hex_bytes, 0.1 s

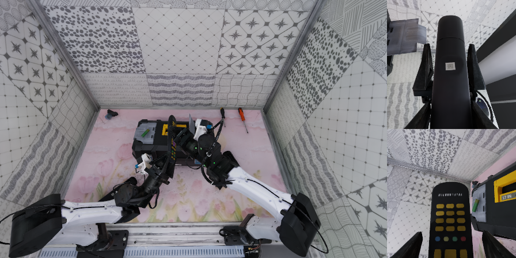R -59 577 410, -71 12 70, 29 95 14, 73. L -72 594 312, 55 -30 78, -31 -94 -14, 46. Camera 896, 2 80 60, 100 -2 0

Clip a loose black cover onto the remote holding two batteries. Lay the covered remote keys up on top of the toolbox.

7FB8037FC7F080D7F4A24800800800800800800AD4
